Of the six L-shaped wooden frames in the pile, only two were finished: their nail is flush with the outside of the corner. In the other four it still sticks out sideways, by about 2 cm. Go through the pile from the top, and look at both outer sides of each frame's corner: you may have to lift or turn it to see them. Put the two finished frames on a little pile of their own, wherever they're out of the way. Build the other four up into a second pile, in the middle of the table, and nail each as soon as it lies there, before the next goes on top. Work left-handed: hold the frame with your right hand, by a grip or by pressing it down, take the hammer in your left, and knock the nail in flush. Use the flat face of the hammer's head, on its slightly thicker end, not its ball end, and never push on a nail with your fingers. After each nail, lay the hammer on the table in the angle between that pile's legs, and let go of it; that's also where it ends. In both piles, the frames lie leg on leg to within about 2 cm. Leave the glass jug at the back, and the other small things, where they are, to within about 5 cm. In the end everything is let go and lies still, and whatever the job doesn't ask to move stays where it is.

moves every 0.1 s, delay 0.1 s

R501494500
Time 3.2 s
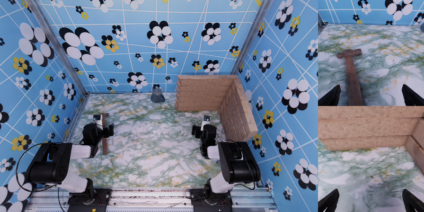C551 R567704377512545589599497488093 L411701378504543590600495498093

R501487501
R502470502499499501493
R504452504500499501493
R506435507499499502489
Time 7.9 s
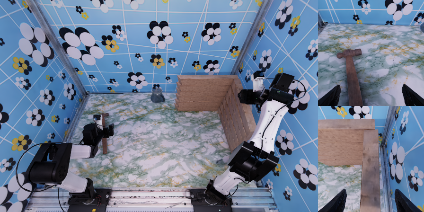C551 R609639381502565576600499498070 L411701378504543590600495498093

R501522526
R501521523500501499492
R502517520500502499492
R502515518500502499495
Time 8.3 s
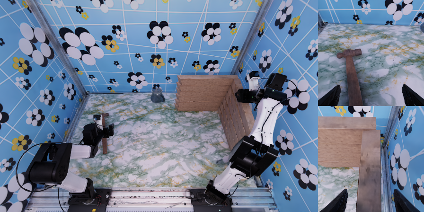C551 R610644388500565576600499500064 L411701378504543590600495498093

R502515516
R501513512
R501512511
R500512511
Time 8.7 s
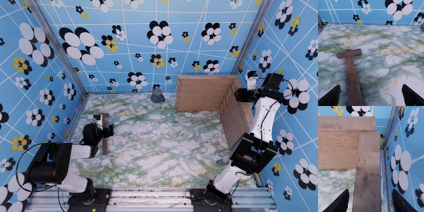C551 R610646391501565576600499500062 L411701378504543590600495498093

R500514512
R500516513
R500515511
R499512508
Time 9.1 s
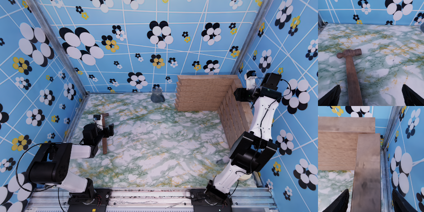C551 R610648393501565576600498500062 L411701378504543590600495498093

R499510506
R499509505
R499509505
R499509504
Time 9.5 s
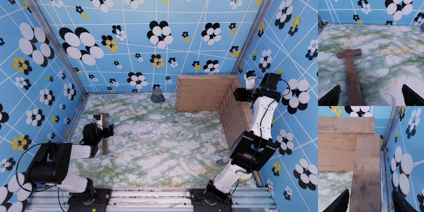C551 R611648394501565576600498500062 L411701378504543590600495498093

R499508503
R500505502
R501501501
hold
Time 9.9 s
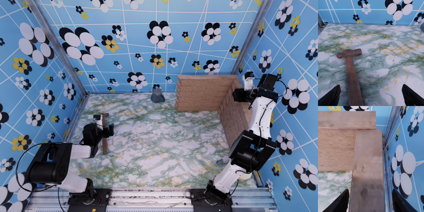C551 R610651395502566576600498499062 L411701378504543590600495498093

hold
hold
hold
R499501500500500500460
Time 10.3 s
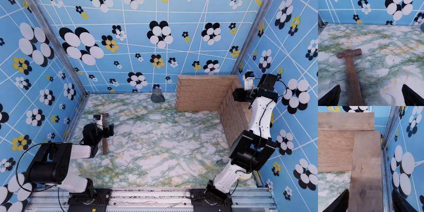C551 R610650395503565576600498498062 L411701378504543590600495498093

R499501500500500500460
R499501500500500501460
R501502499499502503465
R501502499499502503465
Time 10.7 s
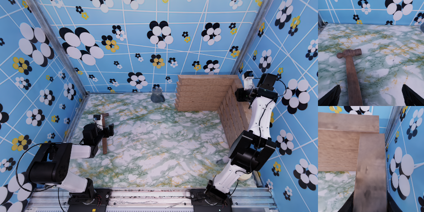C551 R610650395503565576600496500035 L411701378504543590600495498093

R501502499499502503465
R501494499498502504490
R501485499497502504490
R500469497494502504490
R498454495493502504490
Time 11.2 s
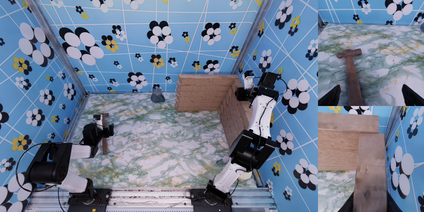C551 R610649396502567574600497500035 L411701378504543590600495498093

R492447483494502503490
R481443468498500502490
R472446460501498503490
R470449462503497503490
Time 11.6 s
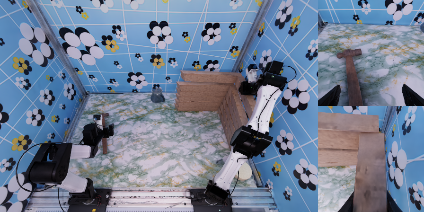C551 R612642394503576564600499496035 L411701378504543590600495498093

R478457475506497501490
R484466486507497501490
R489474495508497500490
R491473498509497500490
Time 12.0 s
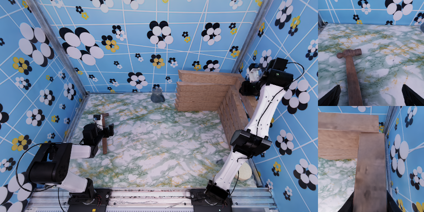C551 R607637386502580561600501496035 L411701378504543590600495498093

R492470500511497499490
R491470501512497499490
R492472501511497499490
R492474501510497499490
